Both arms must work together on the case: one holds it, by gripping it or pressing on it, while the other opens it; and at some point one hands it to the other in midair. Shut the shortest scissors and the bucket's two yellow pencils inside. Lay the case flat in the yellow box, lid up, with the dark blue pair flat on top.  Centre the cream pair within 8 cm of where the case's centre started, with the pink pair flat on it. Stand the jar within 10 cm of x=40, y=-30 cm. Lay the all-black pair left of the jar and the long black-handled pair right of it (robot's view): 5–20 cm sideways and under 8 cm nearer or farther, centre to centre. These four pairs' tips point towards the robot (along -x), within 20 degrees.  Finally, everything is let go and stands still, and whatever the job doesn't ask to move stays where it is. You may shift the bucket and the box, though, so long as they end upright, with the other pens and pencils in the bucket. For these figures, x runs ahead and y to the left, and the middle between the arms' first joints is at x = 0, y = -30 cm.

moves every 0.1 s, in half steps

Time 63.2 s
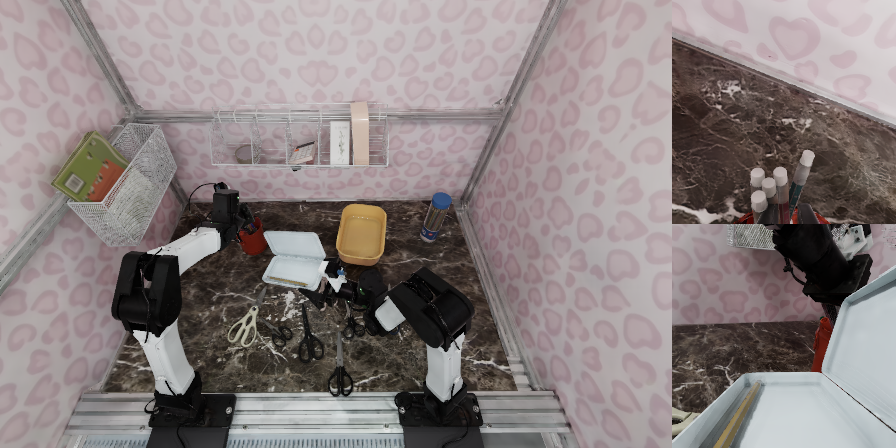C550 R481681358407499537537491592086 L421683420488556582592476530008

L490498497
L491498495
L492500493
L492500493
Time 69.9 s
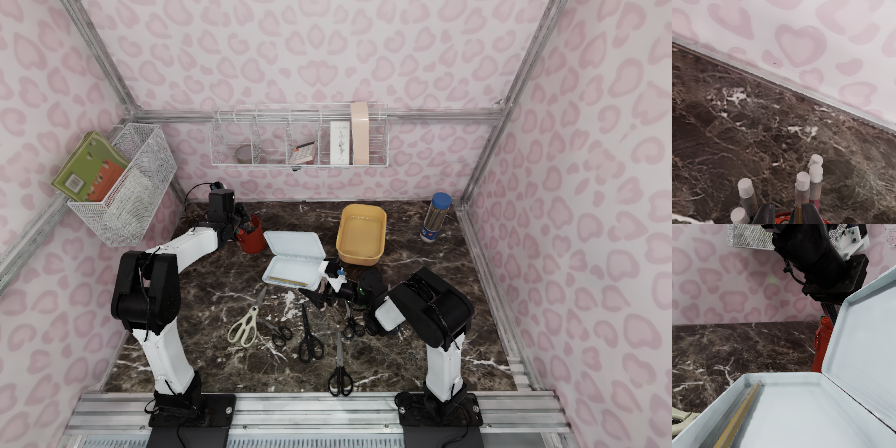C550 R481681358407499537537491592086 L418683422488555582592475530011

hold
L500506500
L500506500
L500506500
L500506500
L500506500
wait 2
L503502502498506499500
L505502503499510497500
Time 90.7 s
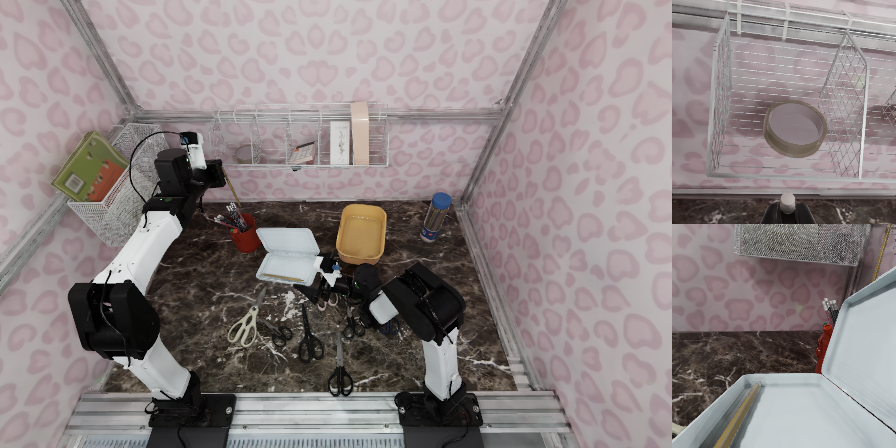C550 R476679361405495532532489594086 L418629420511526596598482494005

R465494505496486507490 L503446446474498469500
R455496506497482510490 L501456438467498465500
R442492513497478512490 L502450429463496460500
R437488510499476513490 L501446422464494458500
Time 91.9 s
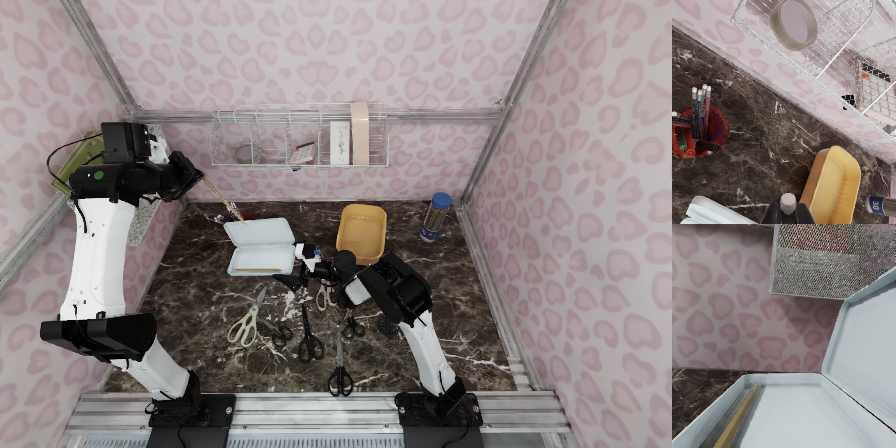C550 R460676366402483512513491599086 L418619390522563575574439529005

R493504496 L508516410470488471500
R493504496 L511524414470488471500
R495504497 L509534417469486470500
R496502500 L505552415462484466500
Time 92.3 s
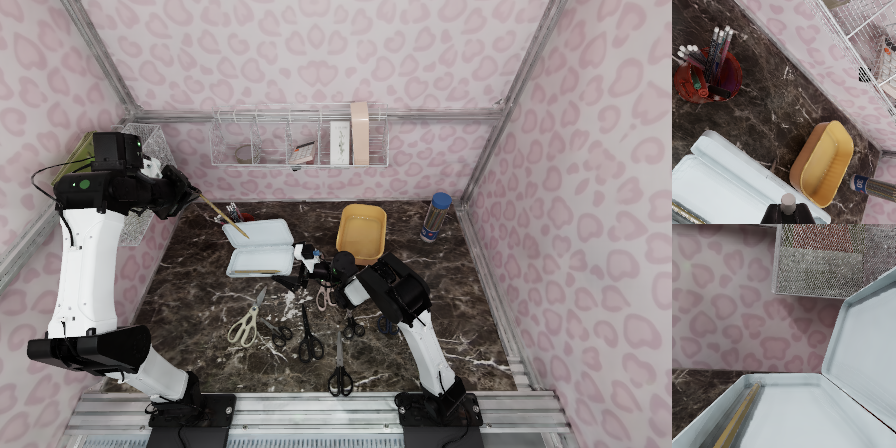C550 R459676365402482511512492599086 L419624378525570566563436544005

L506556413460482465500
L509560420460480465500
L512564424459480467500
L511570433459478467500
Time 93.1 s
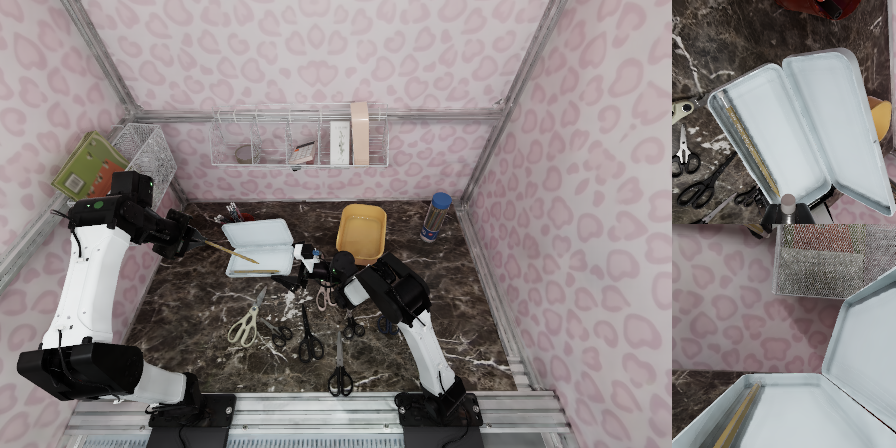C550 R459676365402482511512492599086 L419648361534585539534450580005

L508550466473482480500
L508556466471480479500
L507552467473482482500
L506556466472480481500
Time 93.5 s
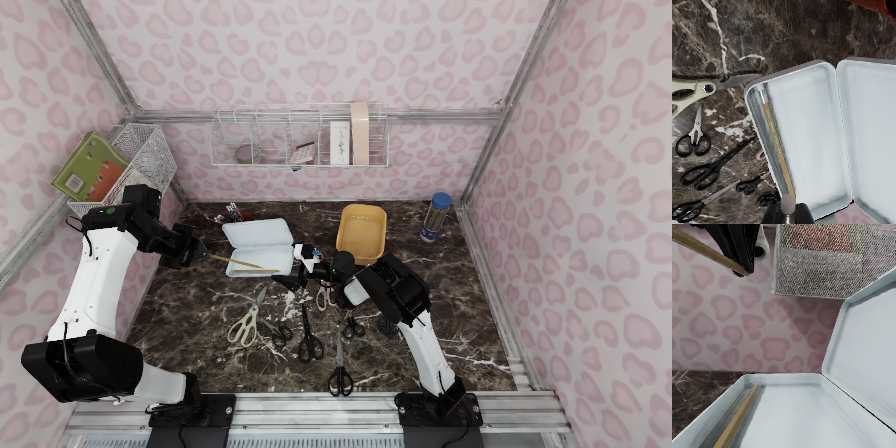C550 R459676366402482511513492599086 L420657358537588530523460588005

L506558469472478481500
L506550469475482483500
L513546482476484486500
L519540495479486488500
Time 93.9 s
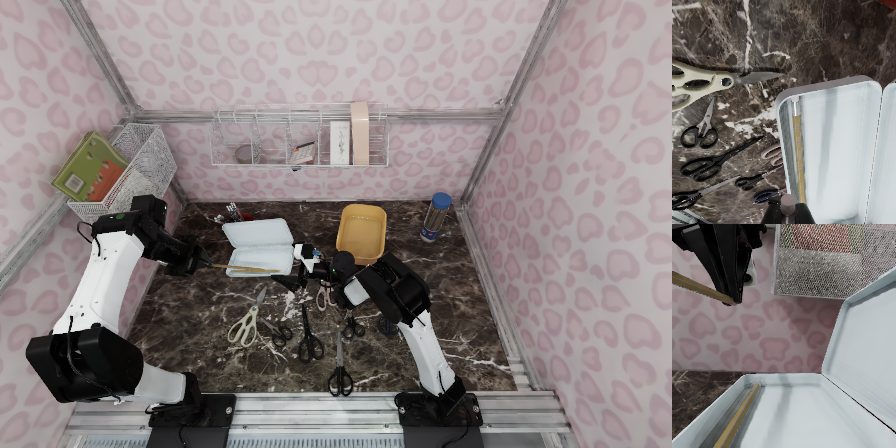C550 R459676366402482511513492599086 L420665355540589524514468594005

L522546499477486487500
L520546498477488487500
L522534501483492490500
L523522504488494493500
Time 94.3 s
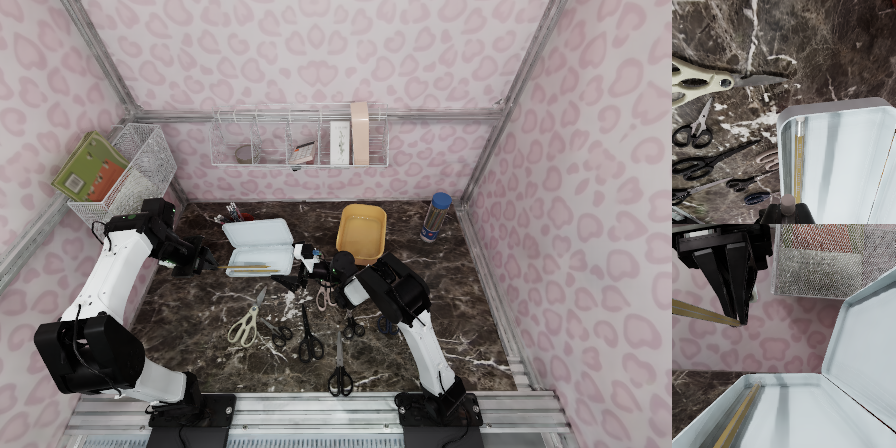C550 R459676366402482511513492599086 L421670357541589521508474596005

L523516504490496494500
L519516504490498494500
L514516504491498495500
L516512505491498495500
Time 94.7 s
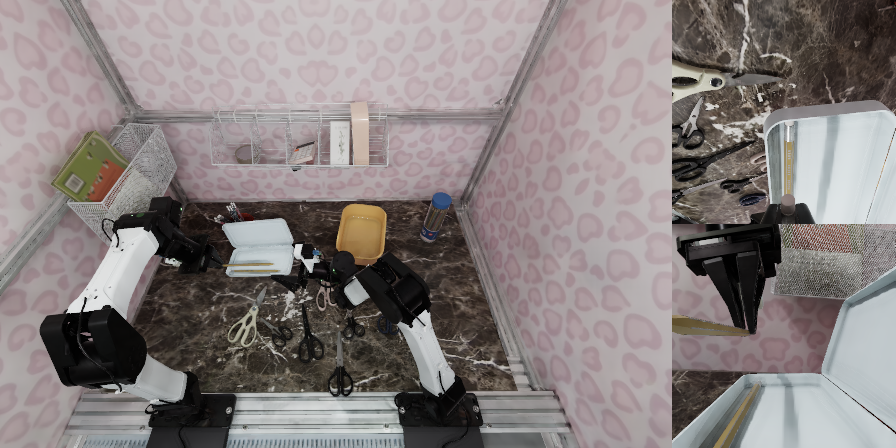C550 R459676366402482511513492599086 L423672360541589520508475597005

L517508503493498496500
L516508500493498496500
L511504497493498496500
L508504493493498496500
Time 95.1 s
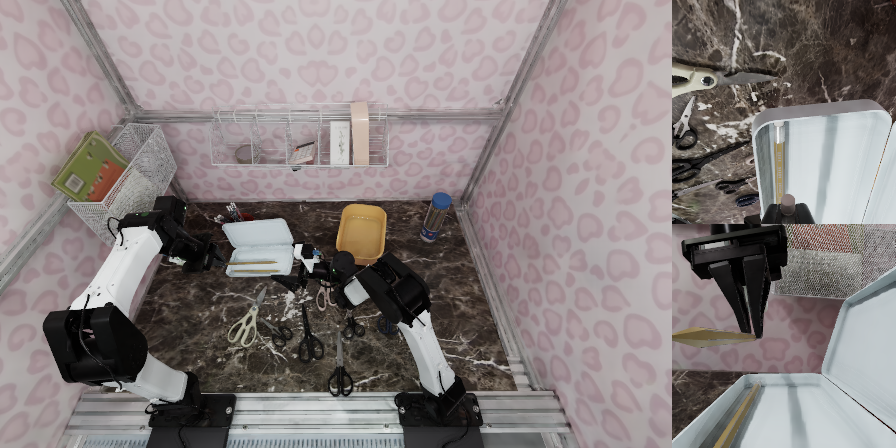C550 R459676366402482511513492599086 L425673361542589520507474596005

L506504490490498497500
L506504490490498497500
L506504490490500497500
L506502490493500496500
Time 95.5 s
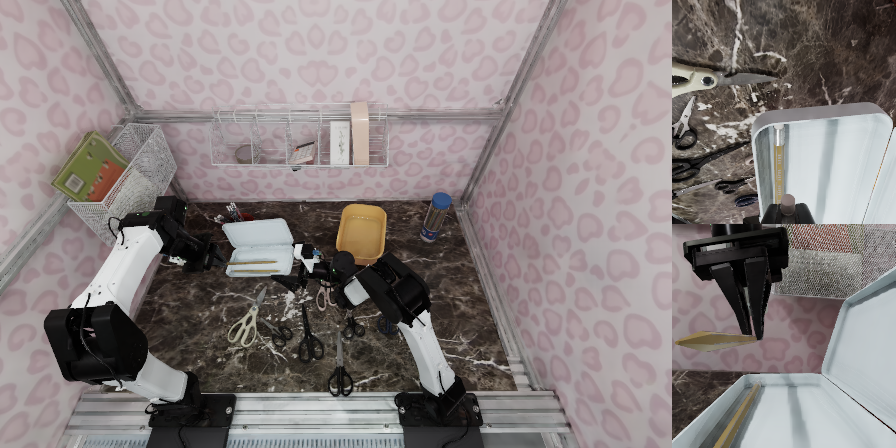C550 R459676366402482511513492599086 L425673362542589520507475597005

L506500490493500496500
L506498490
L505498491
L505498496
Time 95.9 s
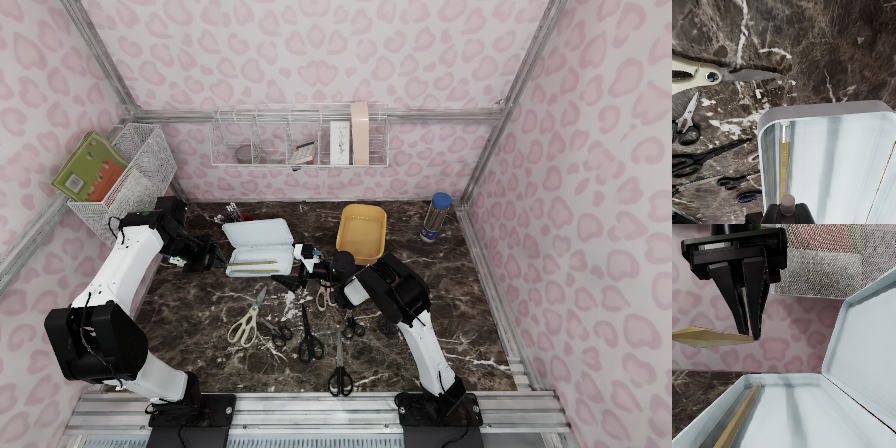C550 R459676366402482511513492599086 L425673361543589518506477597005

hold
hold
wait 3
L503512506
L509520512
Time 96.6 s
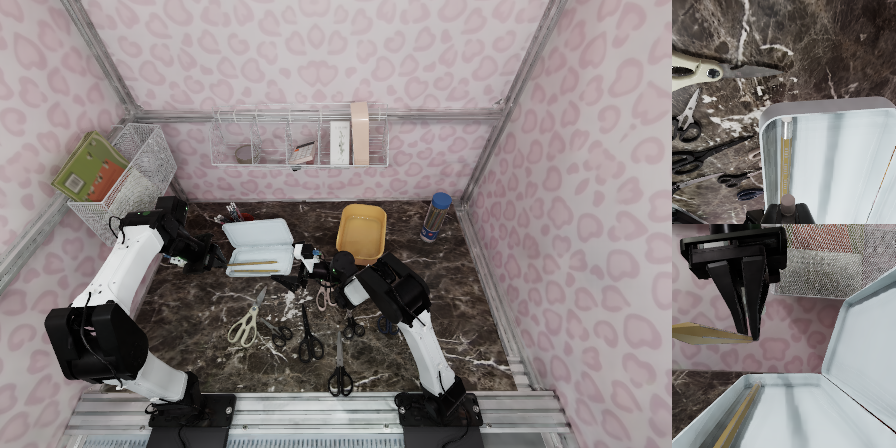C550 R459676366402482511513492599086 L426673361543588517506478597005

L513532517
L514540520
L512542516
L508540514
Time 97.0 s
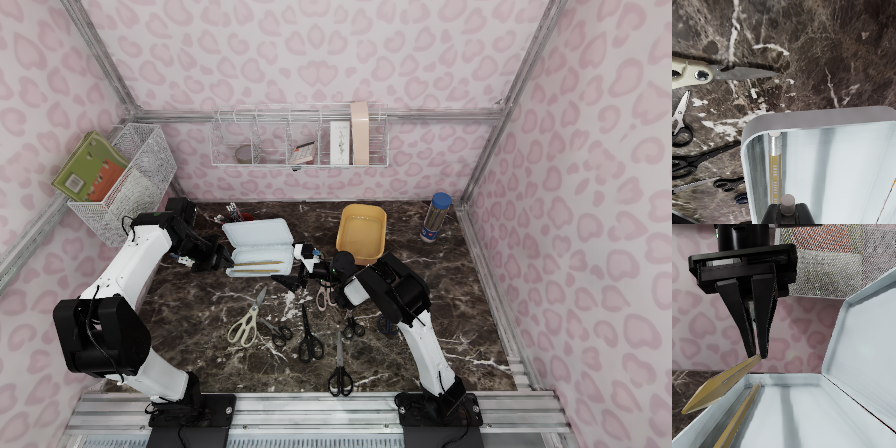C550 R459676366402482511513492599086 L429677363544588517507478597005

L505534512
L502532508502500504500
L501530505
L502530504
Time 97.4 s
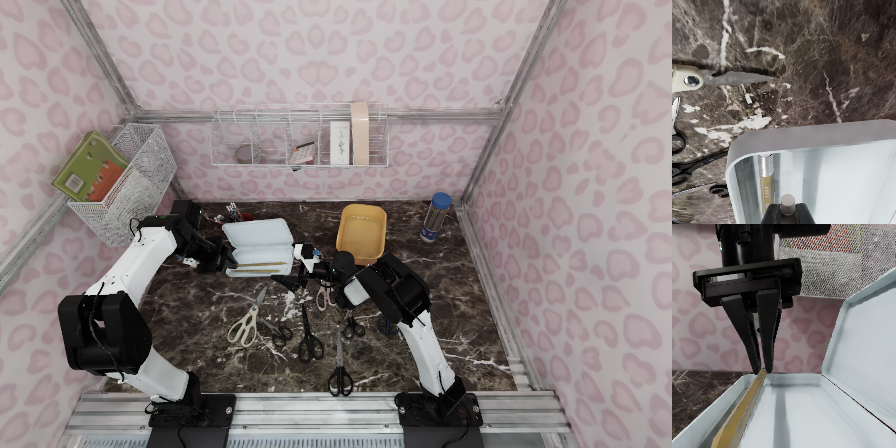C550 R459676366402482511513492599086 L430680364544588517507477597005

L500530504
L500530504
L496528502
L496522500
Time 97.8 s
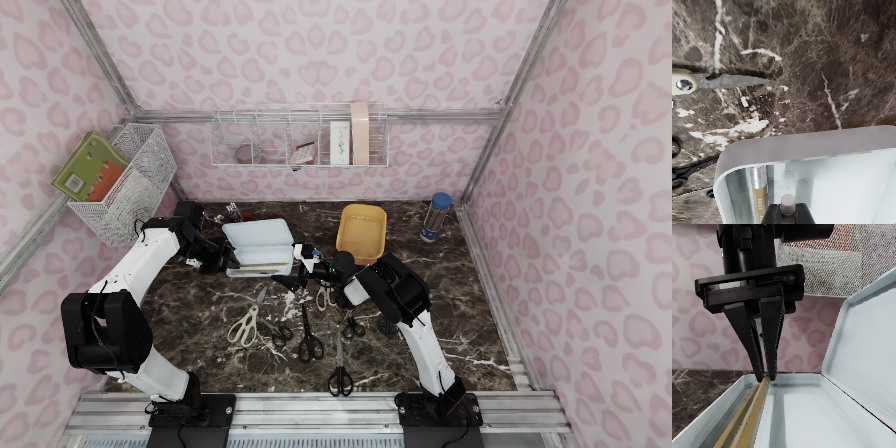C550 R459677366402483511513493599086 L431682365544588518507476597005

L494520499
L493518496
L493518496498498503514
L494518494495498504511
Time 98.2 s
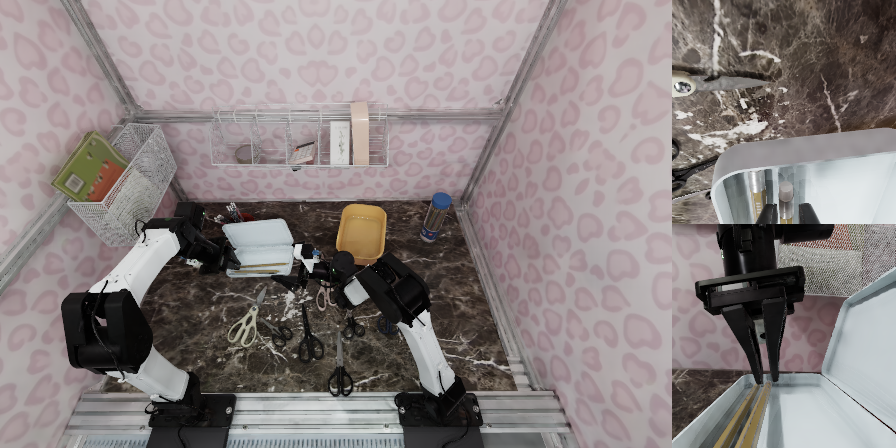C550 R459677366402483511513493599086 L431683365544588518507477597012

L493516496498498503507
L496508500
R503496499 L497506498
R503494499
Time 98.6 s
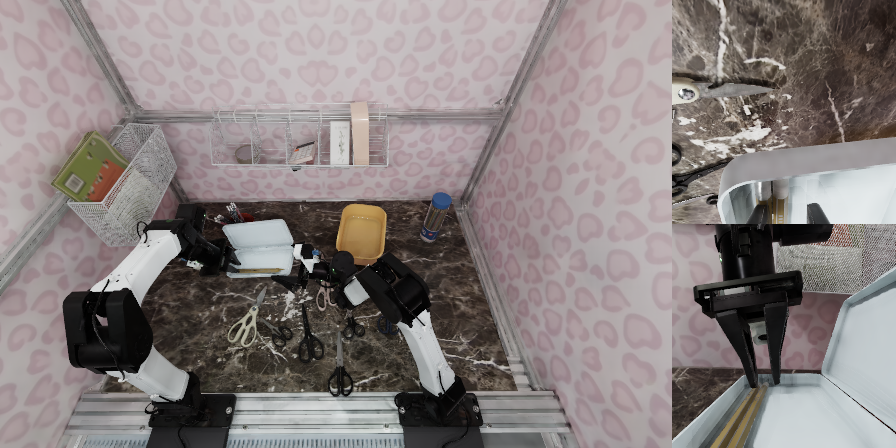C550 R459677366402484511513494599086 L430685365543588518507477597016

R503494499
R503492499
R503492499
R501492498
R503492499
R501492498
R501492498
R501492498
R501492498
R501492498
R503492499
R503492499
R503492499
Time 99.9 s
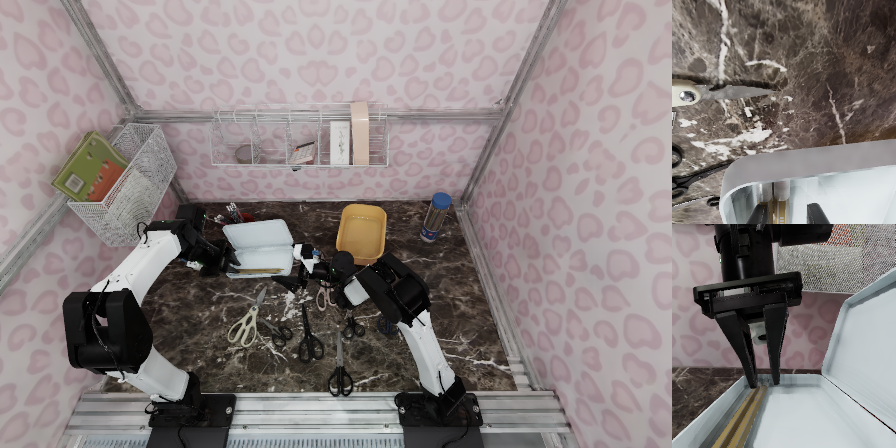C550 R459677366402484511513493599086 L430685365543589518507477597016

R503492499
R501494498
R503494499
R503494499
R501494498
R501494498
R501494498
R501494498
R501494498
R501494498
R501494498
R500494500
R506490506 L492472493
R512484511502502501490 L485446487
R516478516502504501490 L482430483
R518480522498504499490 L479422484
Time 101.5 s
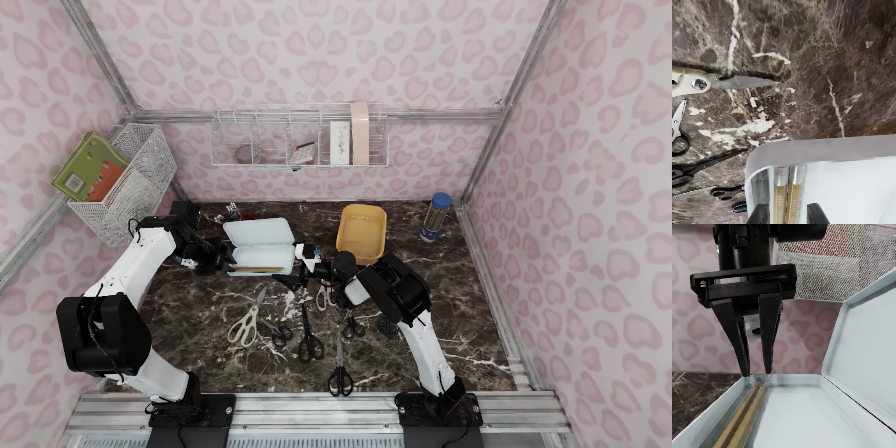C550 R459675366402481511513491599086 L429680363542589517506479598016

R522478526495506497490 L481432480
R522480529494506494490 L484442479
R523484532491508492490 L508480466499514509500
R522490534487508490490 L529512454501522519500
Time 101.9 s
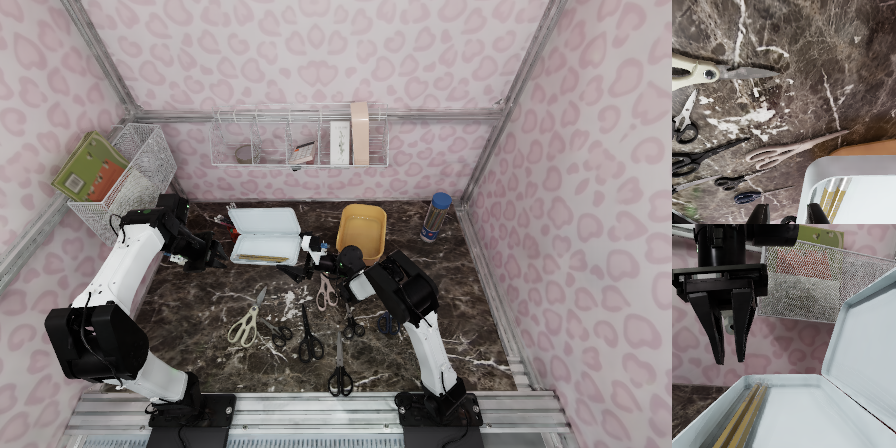C550 R464667370404476515518486597086 L426672360540590518507477597016

R512510528484504488490 L527518460502520517500
R506524526480504486490 L533534463501522519506
R503532527477502484490 L530544471503522523506
R501532526477502484490 L528548475503522523500
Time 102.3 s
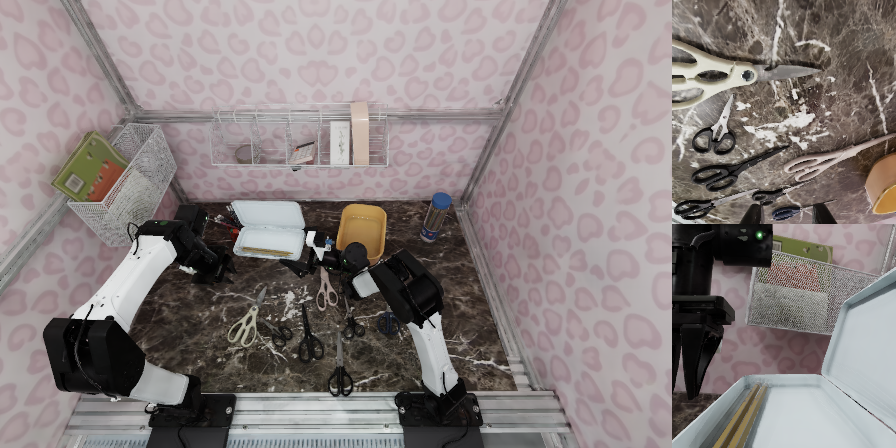C550 R467664372405474516521484596086 L433678351533594510522482596021

R505528528477504484490 L536548474503524523505
R505524531475504483490 L534548478505522524505
R502526529475502483490 L529544482506520522500
R498534527473502482490 L534548478503520523500
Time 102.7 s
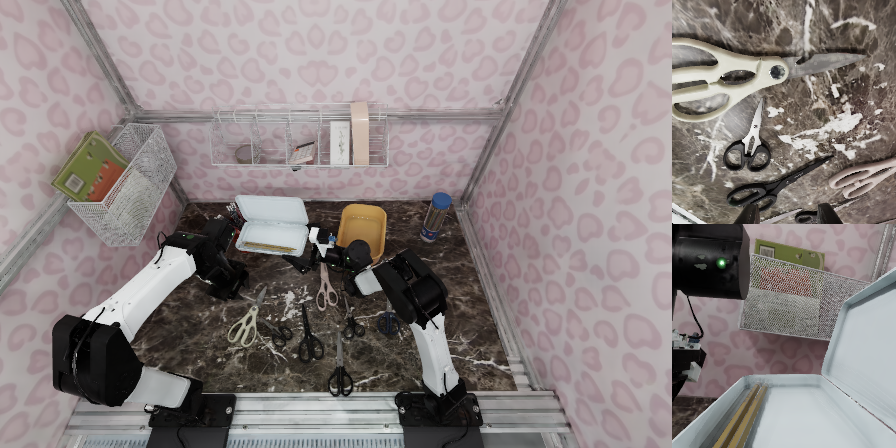C550 R469661373405473518523483596086 L439687345523597505538487592026

R493542524473500482490 L534550478505520524500
R491546520472500481490 L530546480503518523500
R491544520473500482490 L530544480502518520507
R491544520473500482490 L524540486501514519507
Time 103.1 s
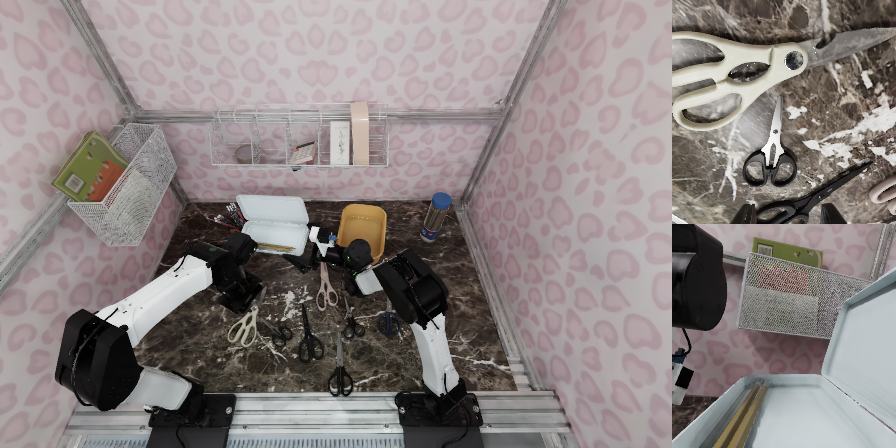C550 R469661374405474518523483596086 L444693340514599503549490587029

R491542520475500483490 L522544485499512518500
R492540518477500484490 L522544485497512517500
R492536514477500487490 L511534493497506512500
R491532511481500489490 L510530494497504510500
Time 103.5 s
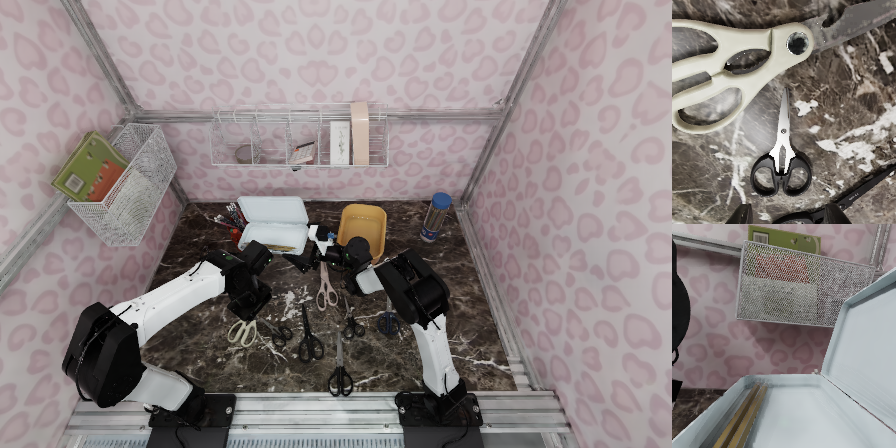C550 R469663375404478520523488597086 L448697337508600502557494582032

R493528508484498491490 L509526496497504510500
R494522506488498493490 L511528493496506511500
R495516504491500495490 L509530492494506510500
R496512502495500497490 L508528491495504509500
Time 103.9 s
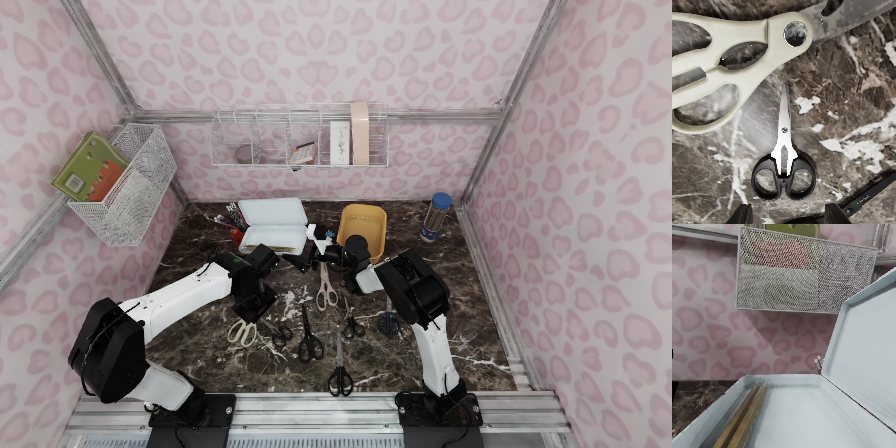C550 R468666376404482521522492597086 L450700336504600502560496580032

R499506502 L505526491495504509500
L508526491495504509500
L506522494496502507500
L502520497496502507500
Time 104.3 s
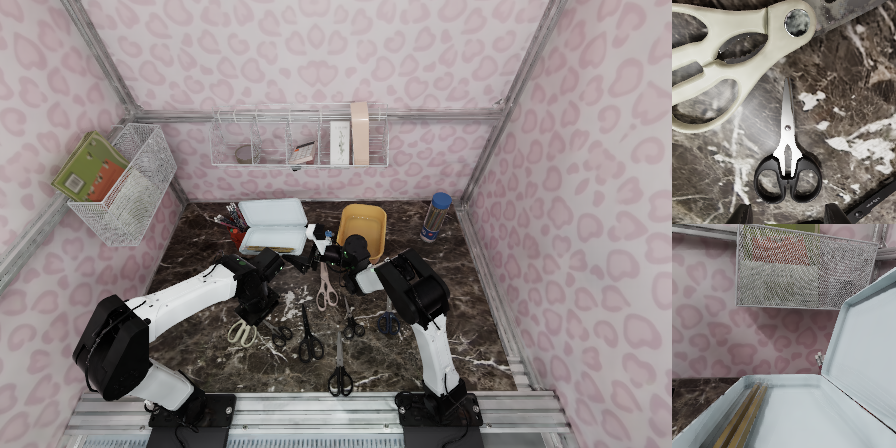C550 R468667376404483521522493597086 L451701335503600501561498579032

L499516497497500505500
L498516499497500505500
L499514497497500505500
L499514497497500505500
